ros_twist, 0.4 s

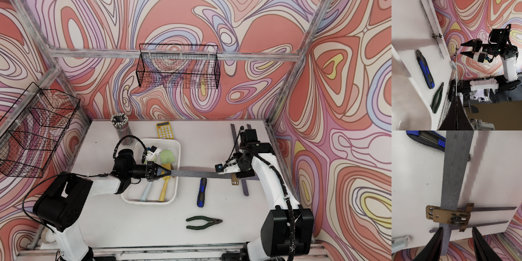R 323 -287 168, 24 7 -97, 96 15 25, 47. L 320 13 158, -1 -100 -9, -24 -9 97, 1. Camera -77 -74 910, 64 -4 -76, -3 -100 3

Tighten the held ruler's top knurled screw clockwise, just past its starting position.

right_twist: {linear: {x: 0.004, y: 0.002, z: -0.030}, angular: {x: -0.09, y: -0.03, z: 0.33}}
right_gripper: {position: 0.032}
left_twist: {linear: {x: 0.000, y: 0.000, z: -0.001}, angular: {x: 0.00, y: 0.01, z: 0.00}}
left_gripper: {position: 0.000}
